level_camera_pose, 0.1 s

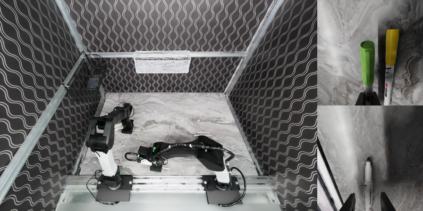R -19 869 226, -4 100 0, 13 1 99, 32. L -211 859 454, 4 100 -2, 5 2 100, 9. Camera 899, 0 77 63, 100 1 0
R495717307496600500513501599032 L447715363504600498505502600009

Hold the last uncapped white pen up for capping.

R498720306500600500514500599031 L446716365500600500502500600000
